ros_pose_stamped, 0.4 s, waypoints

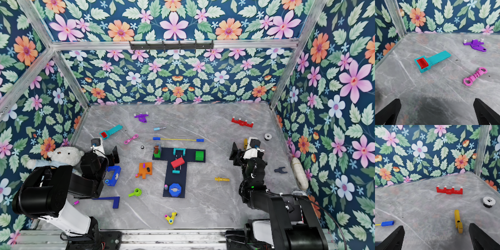R 345 -307 143, 98 -5 -17, -7 -99 -13, 83. L 375 336 80, 94 13 -33, 12 -99 -4, 93. Camera -119 -67 883, 62 1 -78, 0 -100 -1
right_pose: {position: {x: 0.3449, y: -0.3074, z: 0.1430}, orientation: {x: -0.762, y: 0.070, z: -0.643, w: 0.027}}
right_gripper: {position: 0.0827}
left_pose: {position: {x: 0.3749, y: 0.3357, z: 0.0804}, orientation: {x: -0.813, y: -0.036, z: -0.578, w: 0.052}}
left_gripper: {position: 0.0930}

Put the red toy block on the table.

right_pose: {position: {x: 0.3329, y: -0.1917, z: 0.1205}, orientation: {x: -0.900, y: -0.062, z: -0.432, w: 0.022}}
right_gripper: {position: 0.0820}
